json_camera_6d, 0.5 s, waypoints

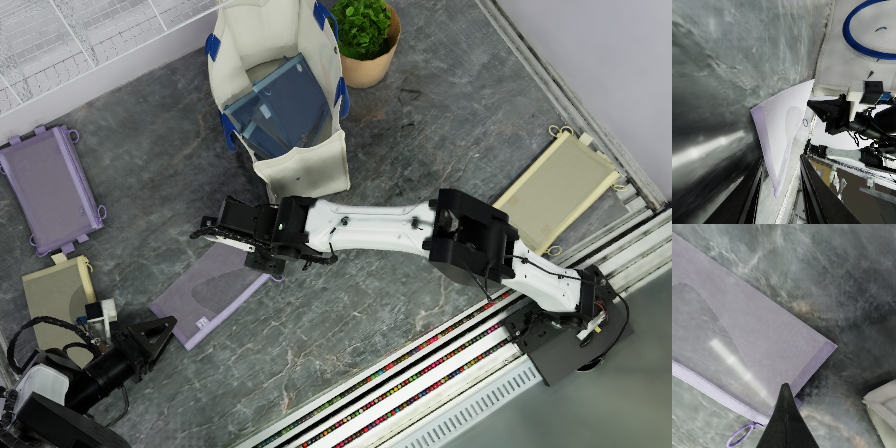R -137 45 1015, -34 17 93, 20 -95 25, 0. L -289 181 971, 65 -49 58, 29 -54 -79, 37. Camera 1010, 0 -26 -97
{"right": {"position": [-0.137, 0.045, 1.015], "rotation": [-0.919, -0.273, -0.284, 0.205, -0.947, 0.247], "gripper": 0.000}, "left": {"position": [-0.289, 0.181, 0.971], "rotation": [-0.703, -0.678, 0.213, 0.287, -0.545, -0.788], "gripper": 0.037}}

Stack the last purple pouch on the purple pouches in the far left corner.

{"right": {"position": [-0.131, 0.050, 1.025], "rotation": [-0.931, -0.259, -0.258, 0.195, -0.949, 0.249], "gripper": 0.000}, "left": {"position": [-0.272, 0.159, 0.958], "rotation": [-0.692, -0.694, 0.201, 0.284, -0.518, -0.807], "gripper": 0.032}}
